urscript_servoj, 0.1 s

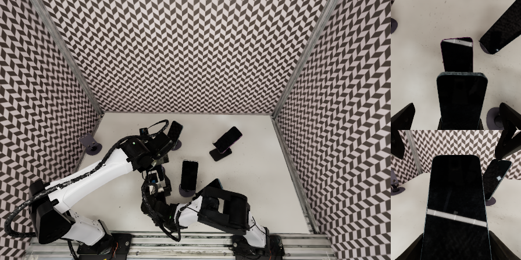R joints 78 120 58 45 61 15, 240 123 123, 95 27 -15, 28 -96 -2, 71. L joints -47 87 80 -66 -34 -57, 289 140 213, 55 21 -81, 29 -95 -5, 98. Camera -96 -47 869, 63 0 -78, 1 -100 1
servoj([1.3632, 2.0878, 1.0140, 0.7908, 1.0597, 0.2676]) # right
rq_move(71) # right
servoj([-0.8131, 1.5194, 1.3932, -1.1556, -0.5867, -1.0027]) # left
rq_move(1) # left

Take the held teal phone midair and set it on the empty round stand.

servoj([1.3632, 2.0878, 1.0140, 0.7896, 1.0597, 0.2676]) # right
rq_move(99) # right
servoj([-0.7816, 1.5244, 1.3568, -1.0557, -0.5571, -0.9390]) # left
rq_move(2) # left
